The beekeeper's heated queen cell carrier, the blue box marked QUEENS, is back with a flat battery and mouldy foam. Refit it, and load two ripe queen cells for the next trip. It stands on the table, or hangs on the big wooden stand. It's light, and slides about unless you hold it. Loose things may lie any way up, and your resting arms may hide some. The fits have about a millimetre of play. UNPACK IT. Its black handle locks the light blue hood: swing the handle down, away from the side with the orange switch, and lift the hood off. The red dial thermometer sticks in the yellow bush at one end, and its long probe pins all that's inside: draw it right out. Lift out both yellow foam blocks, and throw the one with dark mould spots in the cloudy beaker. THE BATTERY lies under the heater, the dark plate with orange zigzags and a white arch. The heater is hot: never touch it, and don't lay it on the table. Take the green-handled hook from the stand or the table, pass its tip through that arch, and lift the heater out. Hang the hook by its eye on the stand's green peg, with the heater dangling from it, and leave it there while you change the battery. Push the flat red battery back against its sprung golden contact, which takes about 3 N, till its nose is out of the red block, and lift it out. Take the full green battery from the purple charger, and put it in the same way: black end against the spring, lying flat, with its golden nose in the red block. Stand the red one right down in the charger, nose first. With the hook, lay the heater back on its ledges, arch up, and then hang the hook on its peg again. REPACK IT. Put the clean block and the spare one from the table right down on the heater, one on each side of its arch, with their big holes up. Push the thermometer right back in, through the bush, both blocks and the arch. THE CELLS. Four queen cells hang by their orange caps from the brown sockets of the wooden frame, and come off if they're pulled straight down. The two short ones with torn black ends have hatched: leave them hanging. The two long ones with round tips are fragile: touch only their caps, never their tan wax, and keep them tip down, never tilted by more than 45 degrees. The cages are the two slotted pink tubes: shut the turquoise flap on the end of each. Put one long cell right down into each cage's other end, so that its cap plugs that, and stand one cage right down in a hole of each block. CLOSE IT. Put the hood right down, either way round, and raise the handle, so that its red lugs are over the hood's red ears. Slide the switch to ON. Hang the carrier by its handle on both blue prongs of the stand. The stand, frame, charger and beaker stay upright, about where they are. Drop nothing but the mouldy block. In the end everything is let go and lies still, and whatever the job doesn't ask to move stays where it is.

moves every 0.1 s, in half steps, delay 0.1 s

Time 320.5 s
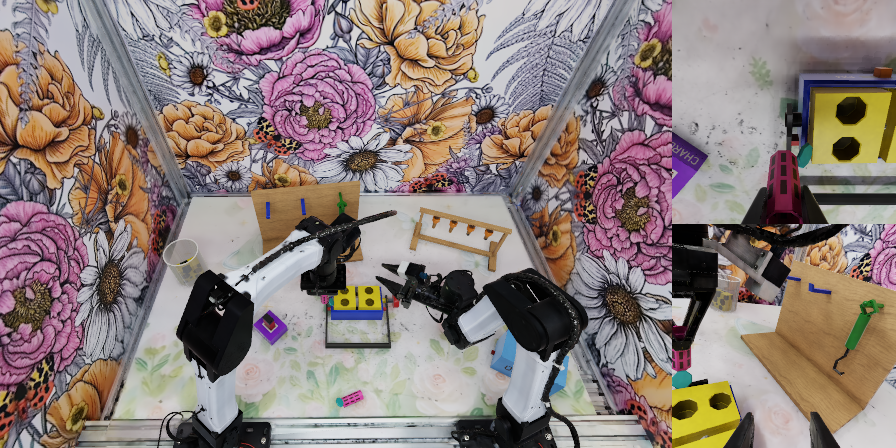C550 R525689366413501549547475584033 L491696354499600508600501502019

L528502498
L527504500500500500490
L523508498
L518512495
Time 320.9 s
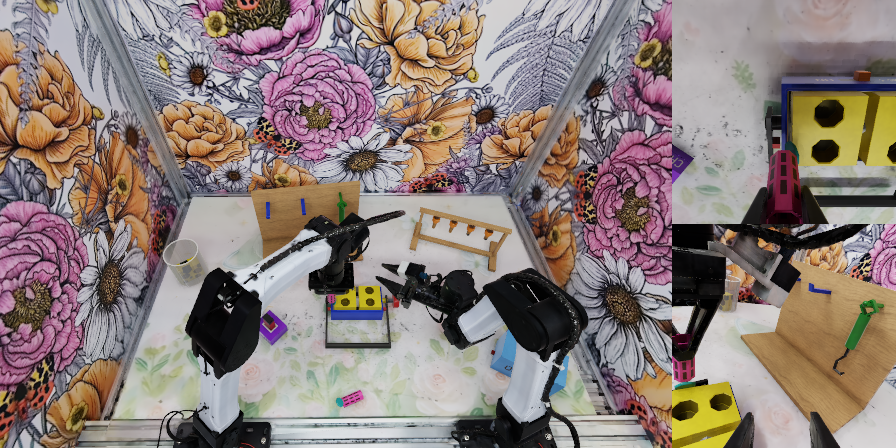C550 R525689366413501549547475584033 L496697354500600509600500502020

L517514497
L512512499
L507510499
L504506500
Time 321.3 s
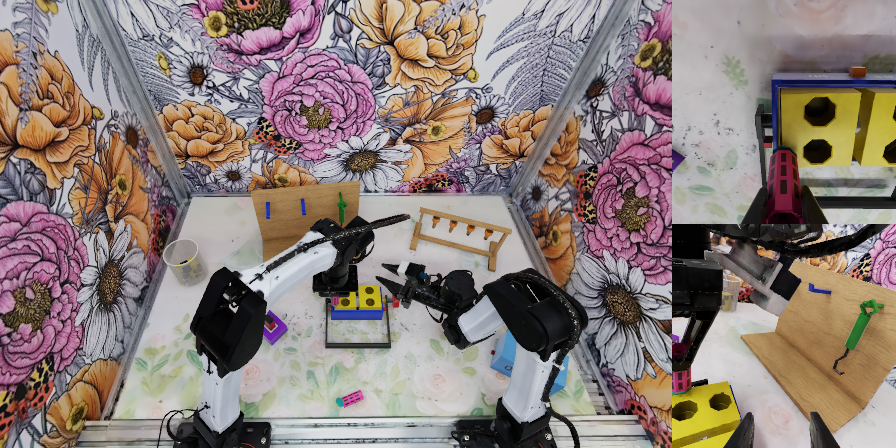C550 R525689366413501549547475584033 L497698354499600508600501502020

L502504501
L504492497497500501490
L504480493496498503490
L512480495
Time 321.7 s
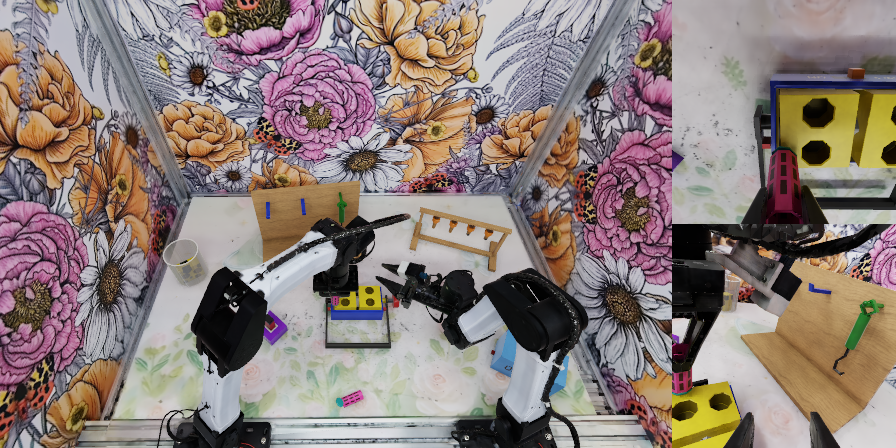C550 R525689366413501549547475584033 L498697354499600509600500502020

L513486491496500503490
L511496492
L509500491494502504490
L507500495
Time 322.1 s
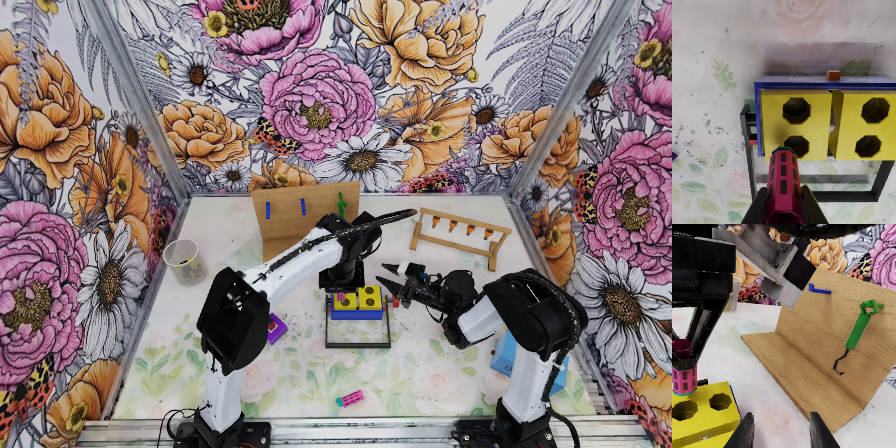C550 R525689366413501549547475584033 L501694355500600509600500502020

L509498495497502501490
L510498494
L506500492
L501500494
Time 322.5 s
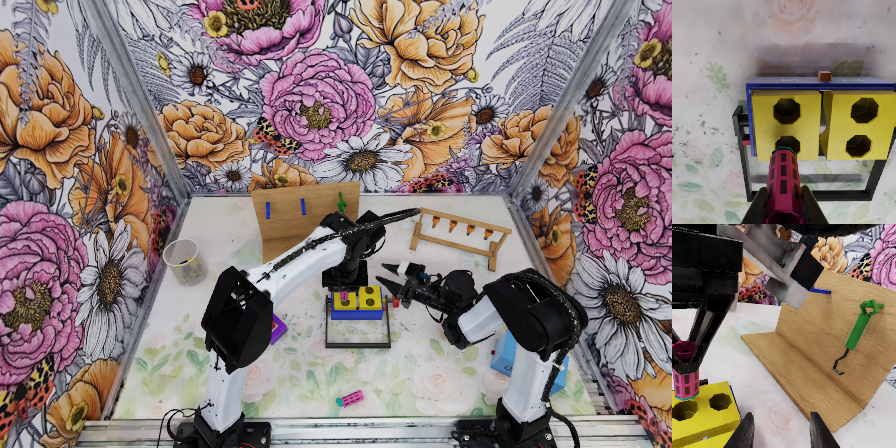C550 R525689366413501549547475584033 L503694355501600510600499501020

L496504494
L496504494
L496504494
L496502494
L496502494
L497502496
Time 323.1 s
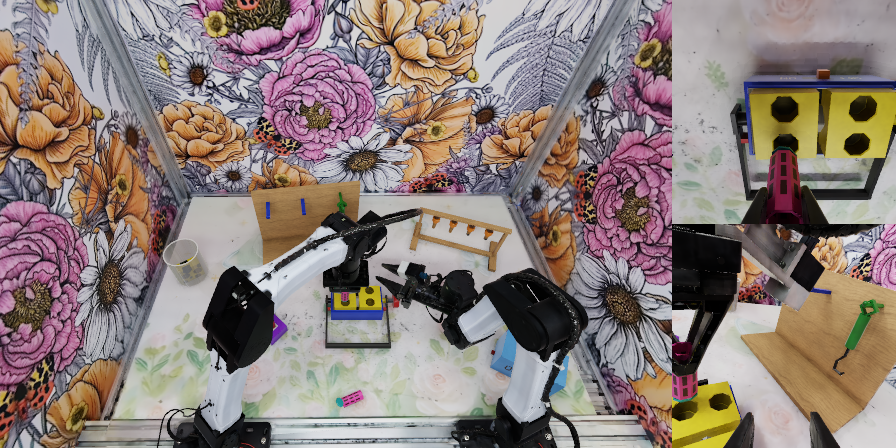C550 R525689366413501549547475584033 L503694354500600509600500501020

hold
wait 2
L504512500
L506524501499502502490
L506524501
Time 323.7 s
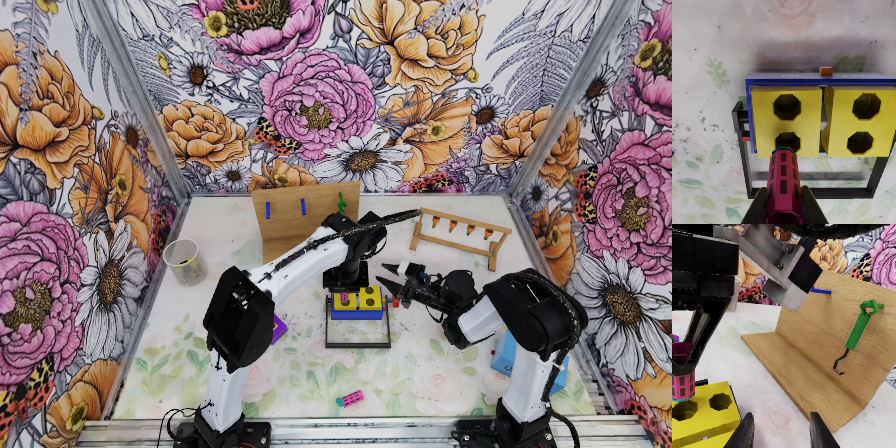C550 R525689366413501549547475584033 L503694354499600508600501501020

L504520500
L503512499
L500508500
L498512499
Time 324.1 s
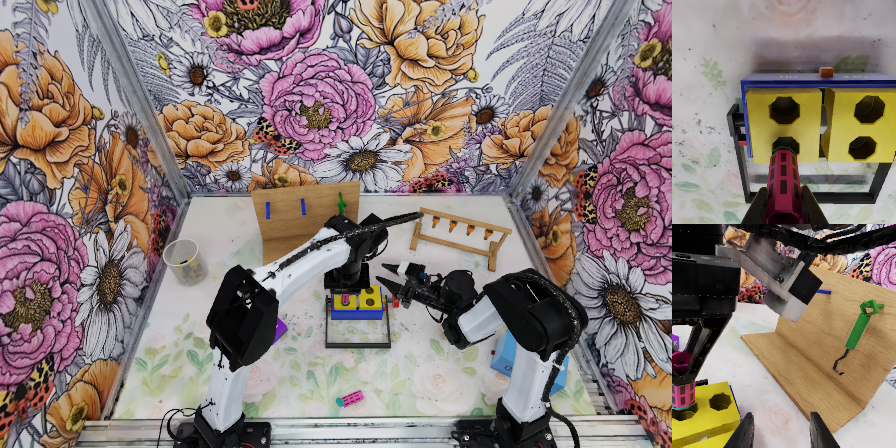C550 R525689366413501549547475584033 L504696354499600507600501501020

L498512499
L500508500
hold
hold
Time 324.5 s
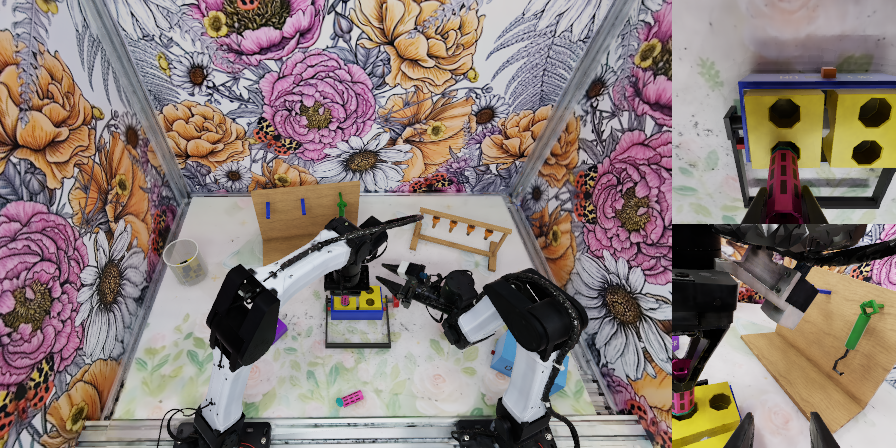C550 R525689366413501549547475584033 L504698354499600507600501501020

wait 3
L501506503
L504510506501500498490
L503518504
L501522503
L499522502
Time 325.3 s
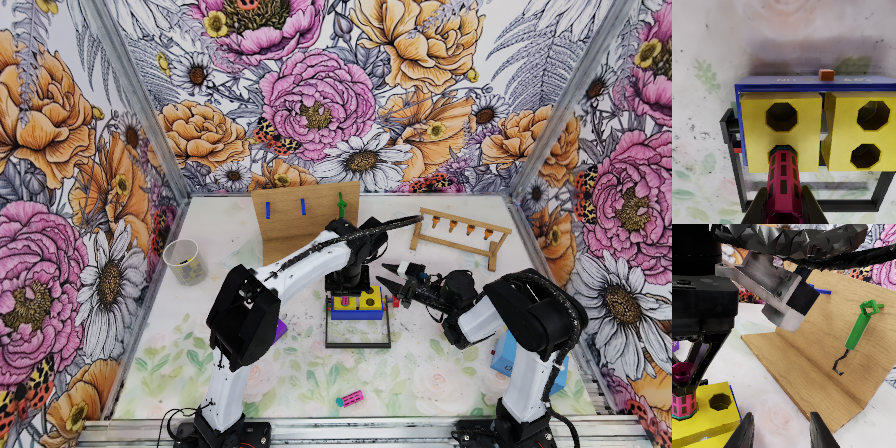C550 R525689366413501549547475584033 L504699354499600508600501501020

L499518502
L498518499
L498518499500500500490
L498514499
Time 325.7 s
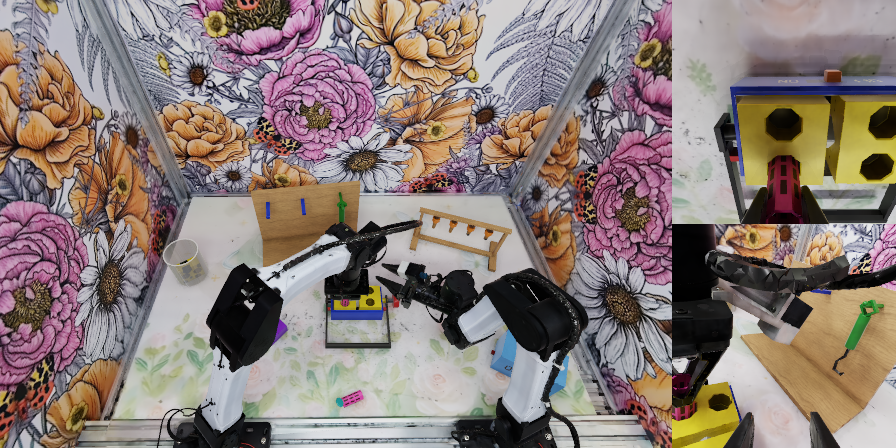C550 R525689366413501549547475584033 L504703354499600508600501501020

L498506499
hold
L496504498
L496504498
L496504498
L496504498
L496504498
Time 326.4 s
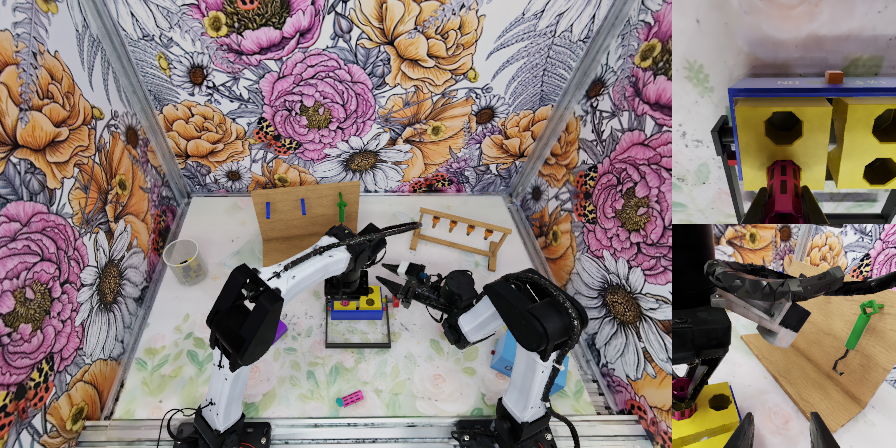C550 R525689366413501549547475584033 L504704354499600508600501501020

L496504498
L496504498
L496504498
L497502496
L499502497
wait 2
R521496512495508497500 L500502500499500502516
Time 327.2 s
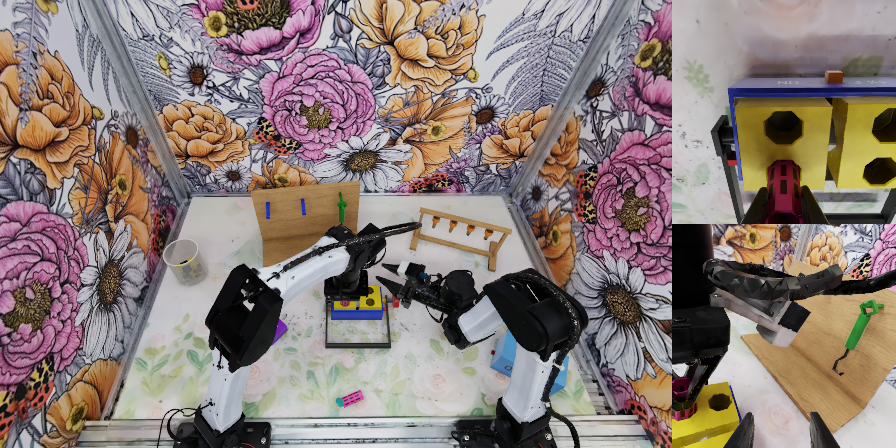C550 R525689366413501549547475584033 L504704354500600508600500501020

R543494526487514494500 L500502500499500502516
R558478535489520495500 L496488496496500503513
R562472537490520497500 L493466492496500504500
R558470535492518498500 L490446488496502504500
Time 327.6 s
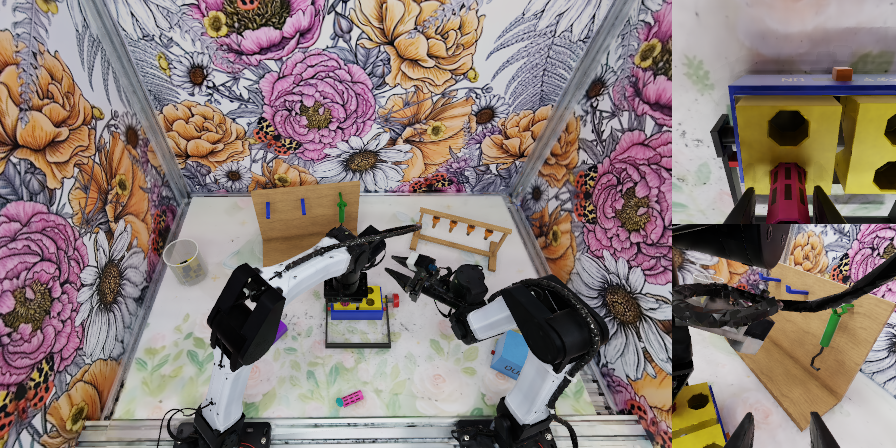C550 R532684370417502556554475581033 L503705353497600506600503501034

R542482527492514498500 L496446494
R541470529496514498500 L502438492498506499500
R547458532501516498500 L508428488499512497500
R536468527503512499500 L517428461498526499500
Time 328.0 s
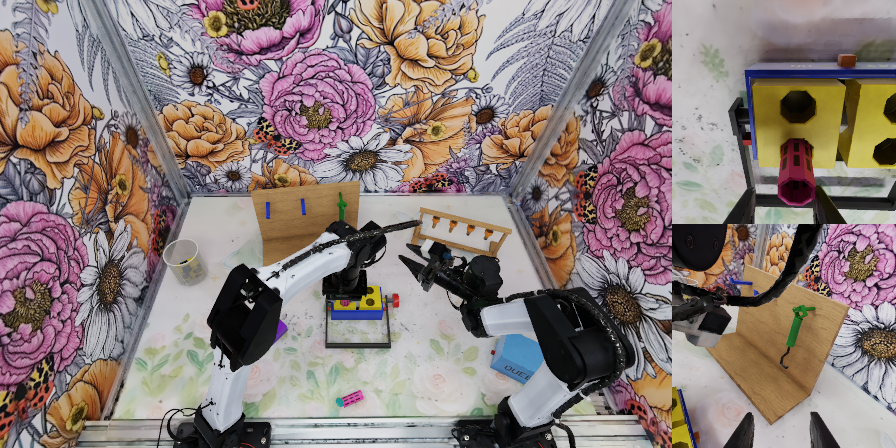C550 R540677374422501563561475575033 L502700352495600504600505500034

R521484517500506500500 L524438434494540499500
R502510505 L517456435493534501500
R496516503494500499500 L514454436495540497500
R496514503 L511454436496544496500
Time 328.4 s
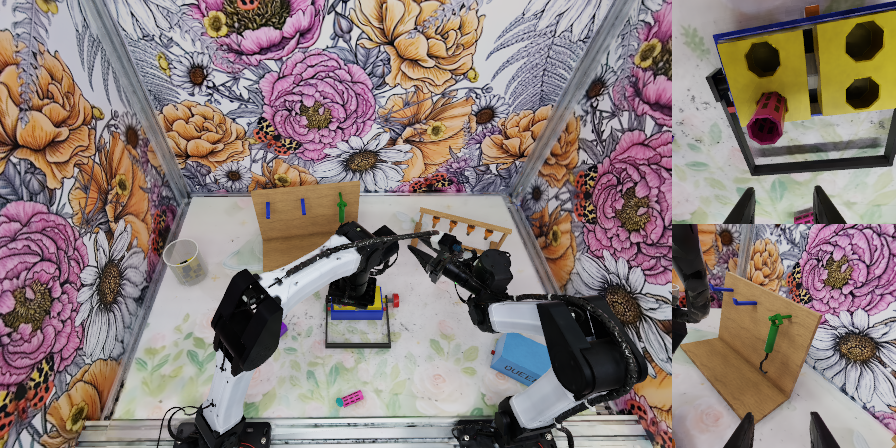C550 R545672377425499567564473572033 L506696344493600501598507483034

R496512503 L510458434496550496500
R498512504 L513464433496554496500
R498510504 L511470436496556494500
R498508504 L508474444496556494500
